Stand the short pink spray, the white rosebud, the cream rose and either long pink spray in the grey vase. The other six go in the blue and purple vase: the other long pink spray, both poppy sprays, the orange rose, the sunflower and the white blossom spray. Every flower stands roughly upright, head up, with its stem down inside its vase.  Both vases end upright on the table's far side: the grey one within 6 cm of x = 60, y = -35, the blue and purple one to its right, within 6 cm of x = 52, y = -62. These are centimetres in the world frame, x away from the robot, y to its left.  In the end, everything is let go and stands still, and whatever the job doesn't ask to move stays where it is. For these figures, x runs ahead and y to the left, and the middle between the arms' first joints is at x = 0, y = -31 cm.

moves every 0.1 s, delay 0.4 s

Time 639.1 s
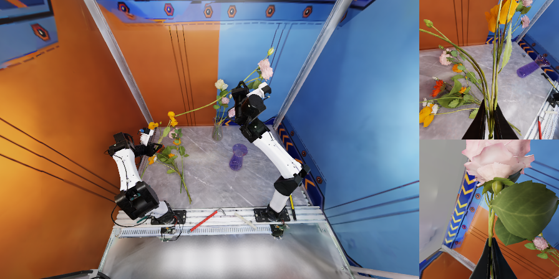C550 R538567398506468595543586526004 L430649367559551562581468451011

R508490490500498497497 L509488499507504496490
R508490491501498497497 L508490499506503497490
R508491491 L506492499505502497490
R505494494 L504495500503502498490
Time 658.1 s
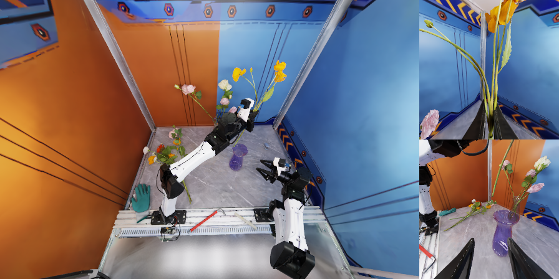C550 R567655338417504555555499584055 L559593375578482560561496421011

L500499500503499493490
L501498500506499487490
L502506502508499482490
L502513502509500481490
L502521502506500485490
L501528502503500490490
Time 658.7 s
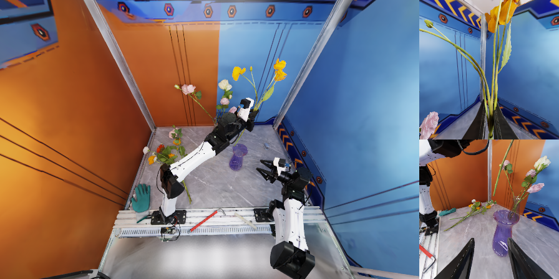C550 R567655338417504555555499584055 L559591375577478560561496421011

L501533501501500495490
L501536501499500497490
L502542502498500499490
L503549502497500501490
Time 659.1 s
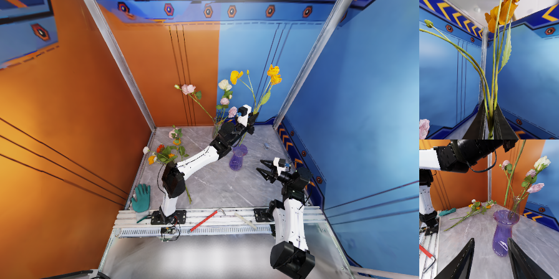C550 R567655338417504555555499584055 L560597376573463558561494421011

L503542502497500502490
L503543502497500502490
L501543501497500502490
L500542500497500502490
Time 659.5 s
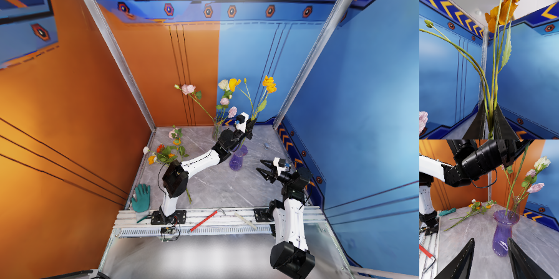C550 R567655338417504555555499584055 L560607377571461558561494421011

L501548501496500503490
L502547501496500503490
L501545500496500503490
L501534500497500502490
